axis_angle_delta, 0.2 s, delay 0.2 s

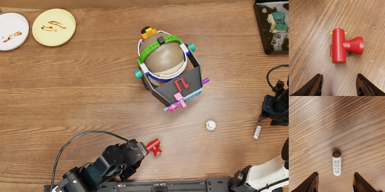R 216 -370 60, -23 12 -97, -47 -88 0, 39. L 119 77 68, 38 -60 -70, -85 -53 0, 38. Camera 36 34 888, 33 1 -94, -3 -100 -3

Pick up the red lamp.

right position: 0.0 0.0 0.0; rotation: -0.35 -0.77 -0.54 0.1; gripper: 3.8
left position: 0.9 -1.5 -1.9; rotation: -0.17 0.08 0.98 0.4; gripper: 3.8
